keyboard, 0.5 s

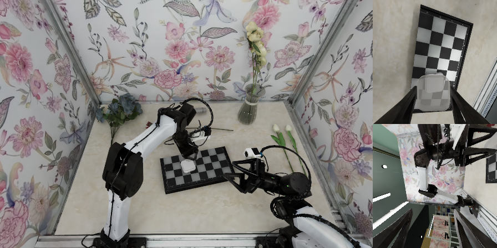R 142 619 305, -96 -17 24, -19 98 -5, 77. L 12 760 457, 32 94 -5, 37 -17 -91, 59. Camera 880, -1 78 63, 100 1 0

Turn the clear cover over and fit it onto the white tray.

L> f2 x4
